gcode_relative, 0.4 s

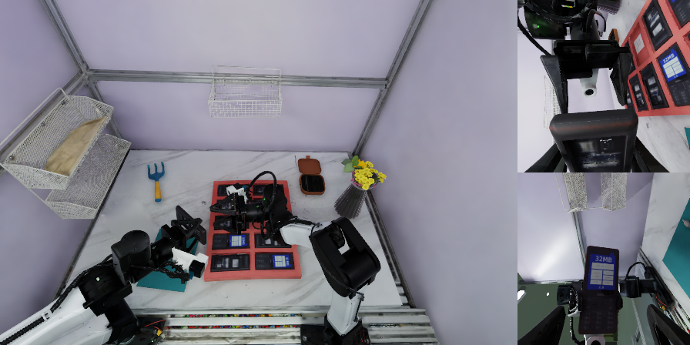R 270 65 221, -19 98 1, -6 0 -100, 80. L 221 111 231, 73 -63 -27, -24 13 -96, 56. Camera -98 -54 862, 65 0 -76, 3 -100 3

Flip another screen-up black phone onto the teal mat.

T1 G91 G1 X-25.7 Y-14.8 Z-24.5 A-5.4 B-14.6 C-0.5 S79.9
T2 G91 G1 X-2.9 Y35.3 Z-32.4 A10.6 B11.8 C2.3 S39.8
